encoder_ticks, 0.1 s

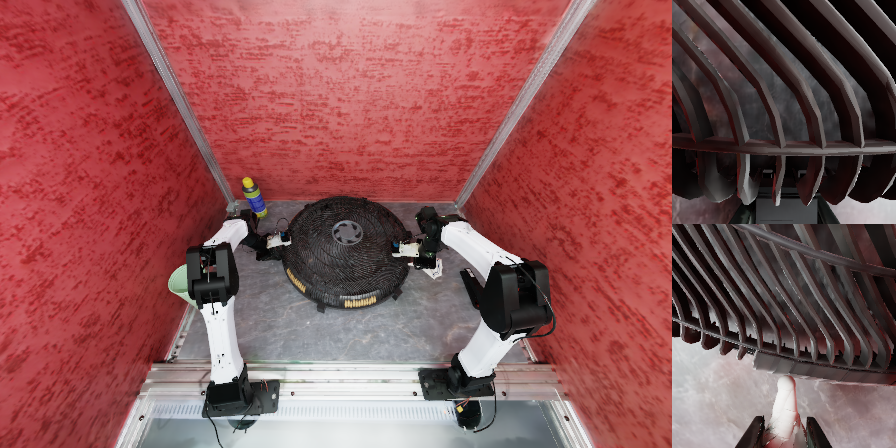R joints 5 105 82 -63 -1 -68, 350 -276 91, 5 0 -100, 95 -30 5, 21. L joints 5 135 106 -59 30 86, 461 254 18, 5 -49 -87, -99 -13 1, 27. Camera -25 52 797, 63 -4 -77, -6 -100 1
2104,3246,2976,1331,2042,1280,21,2099,3589,3258,1373,2392,3025,27

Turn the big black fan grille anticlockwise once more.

2056,3228,2915,1333,2039,1235,0,2098,3594,3246,1387,2395,3021,10
